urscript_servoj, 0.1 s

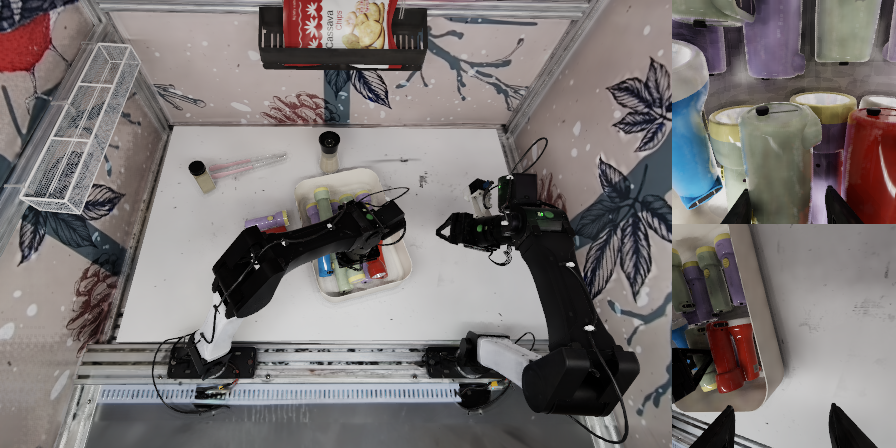R joints -3 69 61 -62 -24 6, 259 -250 185, 33 40 -86, 0 -91 -42, 60. L joints -56 121 97 -63 -8 -71, 251 -28 68, 16 5 -99, 26 -97 -1, 45. Camera -90 32 911, 46 -2 -89, 0 -100 2
servoj([-0.0526, 1.2075, 1.0731, -1.0749, -0.4201, 0.0967]) # right
rq_move(89) # right
servoj([-0.9857, 2.1094, 1.6945, -1.0937, -0.1460, -1.2456]) # left
rq_move(130) # left

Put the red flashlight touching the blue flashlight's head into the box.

servoj([-0.9841, 2.0992, 1.7118, -1.1215, -0.1454, -1.2495]) # left
rq_move(132) # left
